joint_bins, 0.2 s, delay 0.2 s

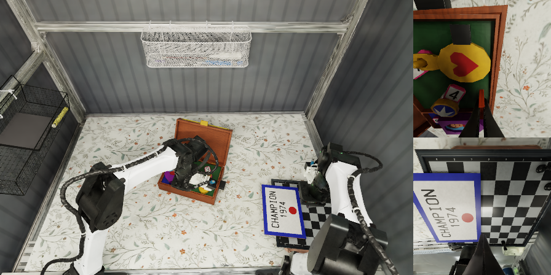R joints -24 79 63 -74 0 -16, 204 -390 128, -1 0 -100, -12 -99 0, 0. L joints -43 120 97 -61 -3 65, 318 22 67, 11 -2 -99, -94 31 -11, 8. Camera -122 -49 882, 63 -1 -77, -2 -100 0

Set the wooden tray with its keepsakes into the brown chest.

128 128 128 128 128 128 0 129 134 135 125 129 129 0
